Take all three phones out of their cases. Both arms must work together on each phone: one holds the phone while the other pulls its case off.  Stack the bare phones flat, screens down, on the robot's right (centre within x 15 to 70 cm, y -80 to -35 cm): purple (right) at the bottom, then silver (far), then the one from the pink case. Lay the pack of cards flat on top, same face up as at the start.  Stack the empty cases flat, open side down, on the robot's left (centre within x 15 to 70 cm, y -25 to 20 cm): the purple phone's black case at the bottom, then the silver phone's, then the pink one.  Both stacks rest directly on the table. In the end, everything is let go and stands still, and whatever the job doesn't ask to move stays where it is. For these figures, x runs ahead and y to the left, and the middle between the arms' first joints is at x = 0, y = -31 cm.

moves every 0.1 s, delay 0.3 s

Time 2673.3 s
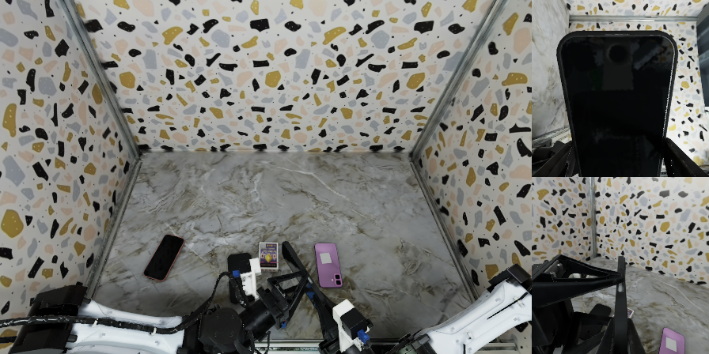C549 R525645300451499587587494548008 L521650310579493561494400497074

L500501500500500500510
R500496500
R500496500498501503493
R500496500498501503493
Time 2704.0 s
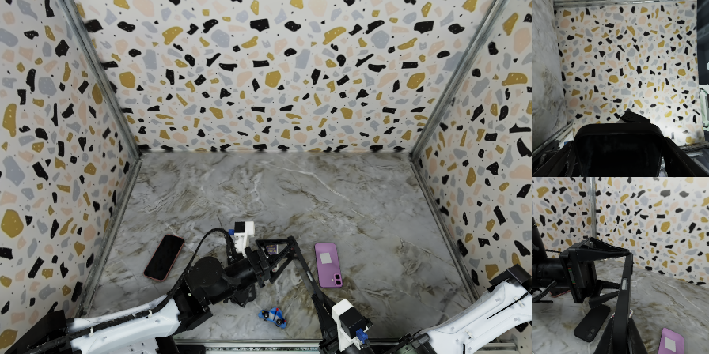C549 R525646300451499587587492549010 L516649327589489545493401490074

R503499502 L499505492494502499490
R503499502 L501504493494503499490
R503499502 L502504493494503499490
R503499502 L502504493494503499490
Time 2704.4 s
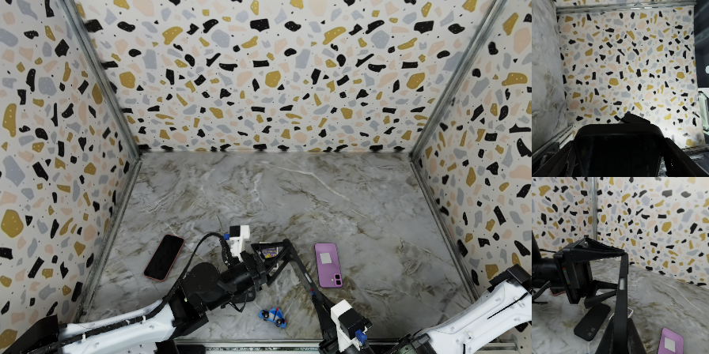C549 R525646300450499587587491549009 L513650326587489547493401490074

R502499502 L502504493494503499490
R502499502 L502504494494504499490
R502499502 L502504494494504499490
R502499501 L503503494495504498490
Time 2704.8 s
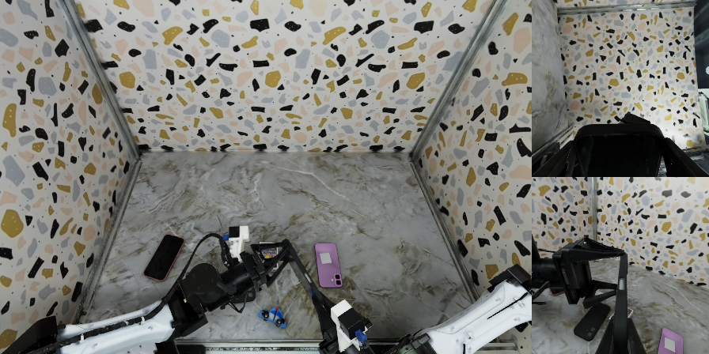C549 R525646300451499587587491549009 L513650326587489548493401490074

R502499501 L503503495495504498490
R502499501 L503502495496504499490
L503501495497504499490
L503501495497503499490
